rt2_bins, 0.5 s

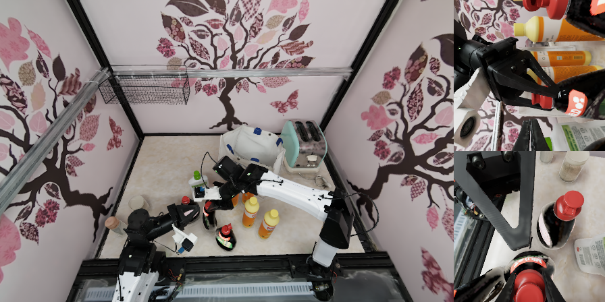R 182 106 192, -15 64 -75, 98 22 -1, 27. L 162 152 219, 50 -86 -9, -4 8 -100, 0. Camera -107 49 856, 64 -2 -76, -3 -100 0

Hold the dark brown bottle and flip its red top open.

0 128 128 123 128 128 128 255 128 128 127 128 128 128 255
